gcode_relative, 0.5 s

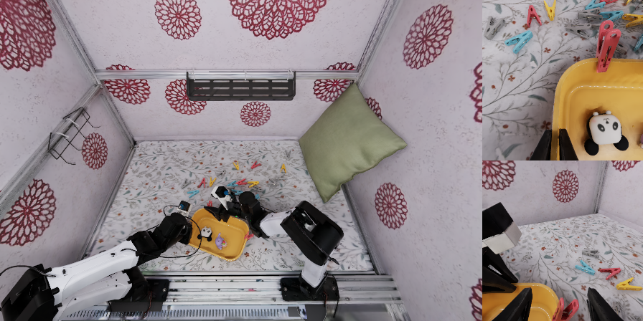R 284 59 137, 38 91 -18, 92 -38 -1, 55. L 220 152 70, 65 -23 -72, -34 -94 0, 7. Camera -127 -61 883, 64 0 -77, -1 -100 0

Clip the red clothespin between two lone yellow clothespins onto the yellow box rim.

T1 G91 G1 X44.0 Y-30.5 Z-12.8 A-1.5 B8.4 C-18.1 S50.8
T2 G91 G1 X0.0 Y0.0 Z0.0 A0.0 B0.0 C0.0 S2.1
